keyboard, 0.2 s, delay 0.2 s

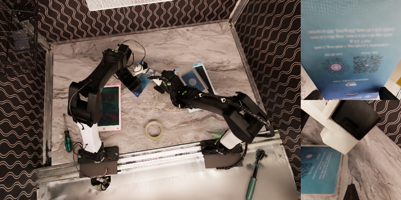R 16 811 390, -48 53 70, 60 -38 70, 0. L -86 838 337, 39 89 -22, 58 -43 -69, 75. Camera 918, -1 95 31, 100 2 0

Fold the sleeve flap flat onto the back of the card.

R> a5 f4 s6 L> x10
